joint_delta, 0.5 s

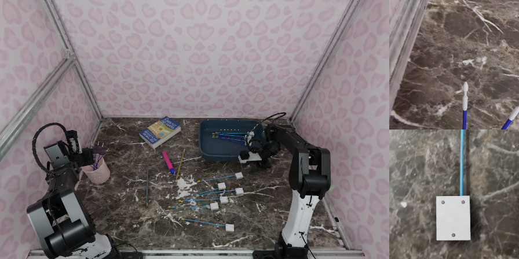R joints -4 119 92 -72 -28 -107, 362 -244 66, -13 48 -86, 98 21 -3, 40. L joints 33 85 52 -4 26 8, 391 471 153, 83 2 -56, 13 -98 16, 20. Camera -133 39 890, 66 -3 -75, -2 -100 3

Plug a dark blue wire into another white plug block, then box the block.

R500491488502483484501 L500500498500500500501
